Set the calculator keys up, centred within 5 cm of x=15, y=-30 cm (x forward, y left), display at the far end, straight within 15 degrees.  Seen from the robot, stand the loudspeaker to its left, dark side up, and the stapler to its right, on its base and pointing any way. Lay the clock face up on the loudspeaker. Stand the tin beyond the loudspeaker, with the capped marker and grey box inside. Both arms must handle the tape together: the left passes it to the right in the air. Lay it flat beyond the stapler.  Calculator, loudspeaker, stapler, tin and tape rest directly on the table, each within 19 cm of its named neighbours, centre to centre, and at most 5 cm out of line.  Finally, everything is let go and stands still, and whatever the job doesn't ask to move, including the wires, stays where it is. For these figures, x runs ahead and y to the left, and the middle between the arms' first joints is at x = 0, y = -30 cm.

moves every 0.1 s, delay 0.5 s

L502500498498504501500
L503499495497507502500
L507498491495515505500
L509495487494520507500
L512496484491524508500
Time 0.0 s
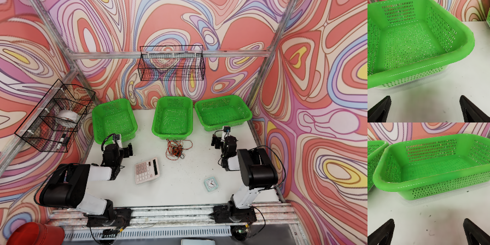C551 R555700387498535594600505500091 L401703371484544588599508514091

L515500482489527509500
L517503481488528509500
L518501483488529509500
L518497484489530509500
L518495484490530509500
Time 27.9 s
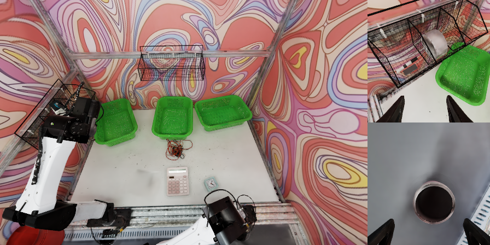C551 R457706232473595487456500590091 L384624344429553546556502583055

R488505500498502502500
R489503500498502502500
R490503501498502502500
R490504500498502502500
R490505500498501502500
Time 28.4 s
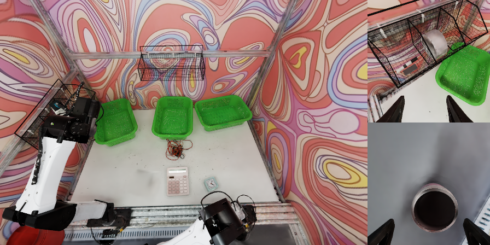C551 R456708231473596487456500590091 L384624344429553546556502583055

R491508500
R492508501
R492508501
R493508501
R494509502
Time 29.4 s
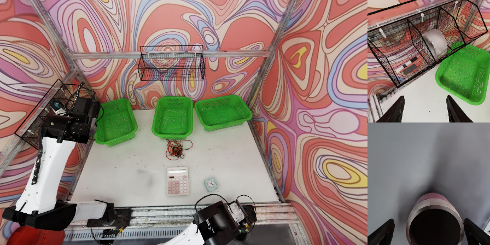C551 R452713230472595487456500590091 L384624344430554547556502583055

R499506504500501500460
R499506504500501500460
R500506504500502500479
R500506504500501499492
R500506504500501499492
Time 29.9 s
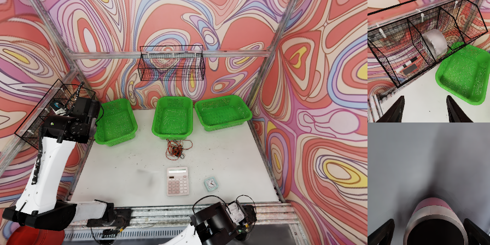C551 R451715229471595486456500590091 L384624344430554547556502583055

R500505504500501500492
R500505504
R501506504
R500506504
R500506504
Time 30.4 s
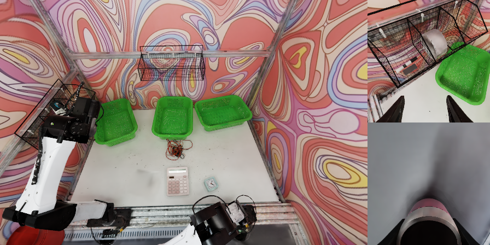C551 R451715229471595486456500590059 L384624344430554547556502583055

R500506504
R500506504
R500505503
R500506504
R503495504
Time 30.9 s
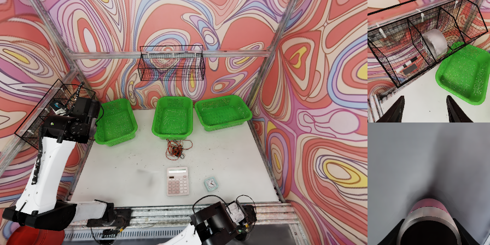C551 R451715229471595485456500590059 L384624344430554546556502583055

R505485505
R510467511501502499490
R515449516501503499490
R515445528500507501490
R510445535499509504490
R506454536498510505490
R509469540499511502490
R511479541500512501490
R511481543500512501490
R507479529500509503490
R504476529499509505490
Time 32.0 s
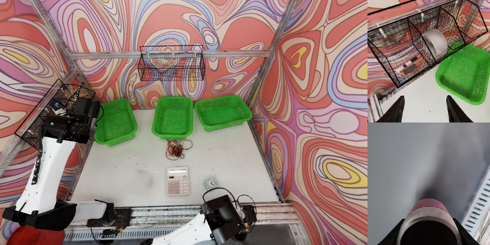C551 R455703240472595488462501593059 L384624344430554546556502583055

R504476532499510505490
R506477540499512505490
R503477530499509505490
R502478530500509505490
R502480531500509504490
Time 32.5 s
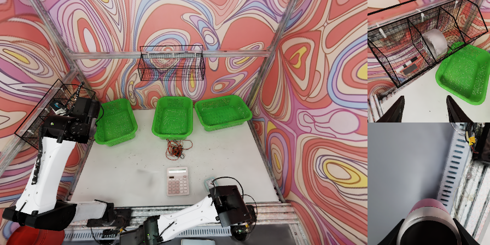C551 R458702254473596492474501597059 L384624344430554546556502583055

R503482538500511504490
R502483545500513504490
R501483545500513504490
R499483543500512504490
R497485542501512504490
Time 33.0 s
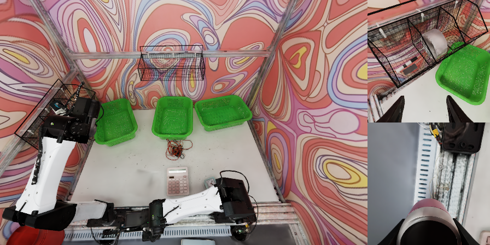C551 R459700268472596496487500599059 L384624344430554546556502583055

R495486542501512504490
R492488542501512504490
R490487528501508504490
R488489529501508504490
R488490533501509504490
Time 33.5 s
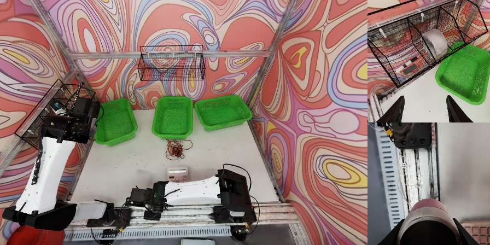C551 R459700286472596501505501600059 L384624344430554546556502583055

R487490541501511504490
R489489532501509504490
R489497528502508504490
R488503524502506504490
R486508525502506505490
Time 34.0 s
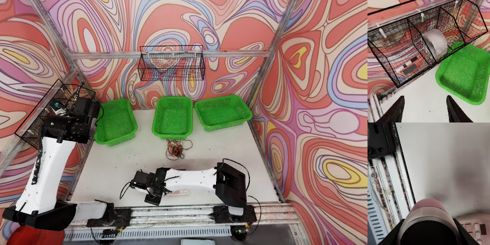C551 R459701301472596505520501598059 L384624344430554546556502583055

R488502521502505505490
R488501515502503505490
R489502508502501505490
R490506506502500504490
R493508504501500503490
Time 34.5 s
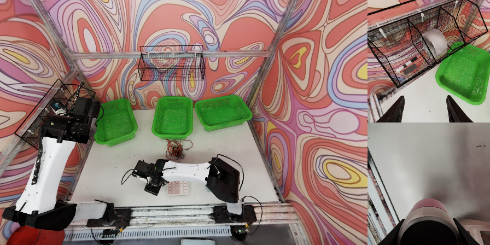C551 R457706313474596508531500595059 L384624344430554546556502583055

R495506504501500503490
R495504505501500503490
R494500504501500503490
R494500503501500503490
R495501501501500503490
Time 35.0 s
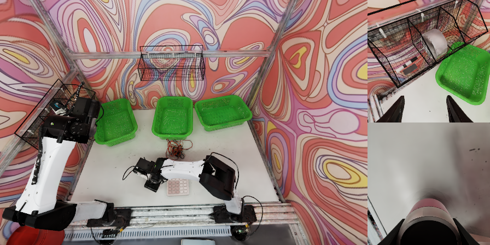C551 R456710317472596509533500594059 L384624344430554546556502583055

R496503501
R496501501
R495499501
R497499500
R498499500
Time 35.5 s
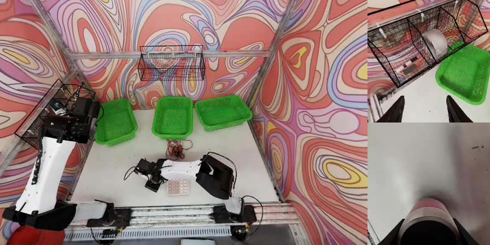C551 R455713318472595510534500594059 L384624344430554546556502583055

R498499500
R498499500
hold
hold
hold
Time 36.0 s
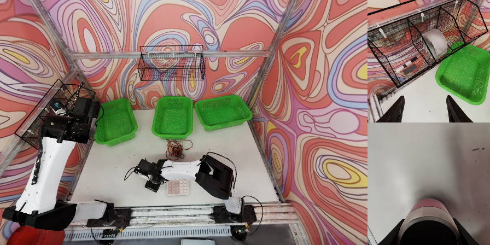C551 R455714318470595510534500594059 L384624344430554546556502583055

hold
hold
hold
R499499499500500500528
R499499499500500500528
R500499499500500500519
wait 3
R503490500
R505480500
R513463499500502499500
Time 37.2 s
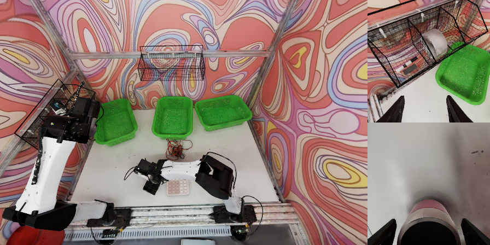C551 R454714318470595511534500594086 L384624344430554546556502583055

R517446500500503501500
R529448499500508502500
R538459500500513502500
R541477499499514500500
R547494497498516496500
R549500498498518496500
R548499499499519497500
R548495500500520498500
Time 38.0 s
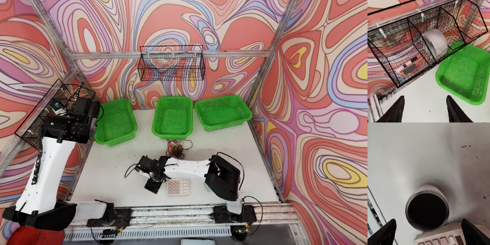C551 R459703318470595511536501593086 L384624344430554546556502583055

R547493501500520499500
R546495501500520498500
R549497500500520498500
R549498499500520497500
R549499499500519497500
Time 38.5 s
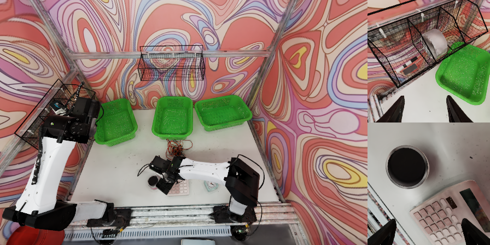C551 R476702316476596512553503585086 L384624344430554546556502583055

R549498499500520497500
R551499499500520497500
R550500498499519496500
R551501497499518496500
R551502497499518496500
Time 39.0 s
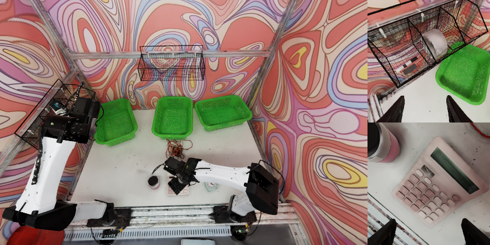C551 R495702315482597515572503569086 L384624344430554546556502583055

R551503496499517496500
R548506496500513496500
R543509497500509496500
R538510497500505496500
R531509498500502496500
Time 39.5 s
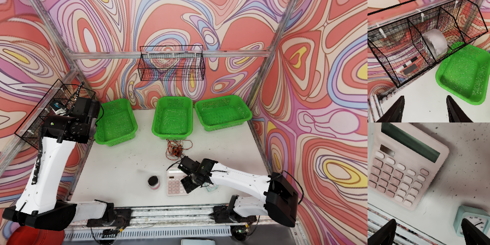C551 R510702315486598516585503553086 L384624344430554546556502583055

R525507497500500497500
R517504497
R514504496
R512504497
R513505496
